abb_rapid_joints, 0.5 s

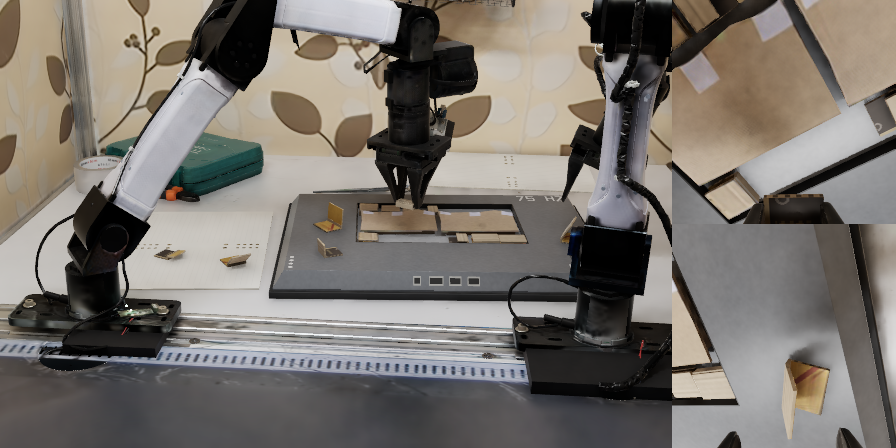R joints -15 87 59 -60 -20 -1, 264 -315 95, 11 33 -94, -22 -91 -34, 43. L joints -57 130 118 -76 -1 -30, 258 -71 92, 5 -3 -100, -45 -89 0, 26. Camera -973 -93 534, 93 10 -37, 10 -99 0
T_ROB_R: MoveAbsJ [-15.2,86.7,58.8,-60.1,-19.8,-0.8], vmax, fine, tool0;
T_ROB_R: g_MoveTo 43.3;
T_ROB_L: MoveAbsJ [-57.2,129.6,118.0,-76.1,-1.4,-29.9], vmax, fine, tool0;
T_ROB_L: g_MoveTo 25.7;

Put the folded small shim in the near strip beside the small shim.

T_ROB_R: MoveAbsJ [-15.1,85.4,57.4,-60.3,-21.0,4.3], vmax, fine, tool0;
T_ROB_R: g_MoveTo 44.2;
T_ROB_L: MoveAbsJ [-59.1,134.1,122.8,-73.4,0.9,-16.3], vmax, fine, tool0;
T_ROB_L: g_MoveTo 23.5;
